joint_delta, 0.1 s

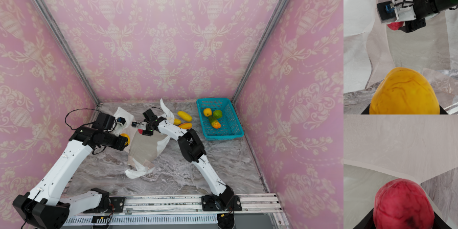R joints 42 144 122 -29 -10 -47, 447 143 39, 33 54 -77, 93 -6 35, 61. L joints -17 69 72 -68 5 4, 253 212 212, 37 -20 -91, -37 -93 6, 60. Camera -110 -45 880, 63 -1 -77, -1 -100 0

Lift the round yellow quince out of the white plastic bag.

R504399494412510522494 L569467589443595637495
